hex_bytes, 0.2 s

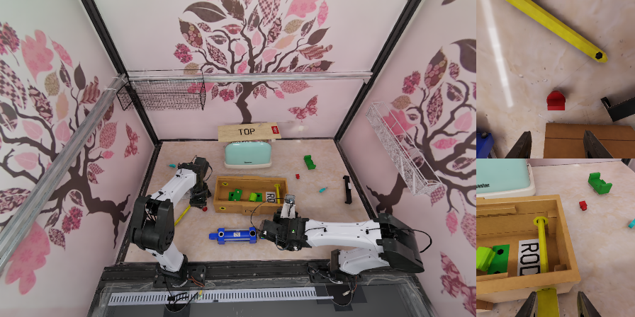R 191 760 345, 17 50 85, 98 -3 -18, 35. L -175 807 404, 0 100 0, -3 0 100, 45. Camera 888, -1 77 64, 100 1 0

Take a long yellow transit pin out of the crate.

7307C87BE8978227B29D580080080080080080080E
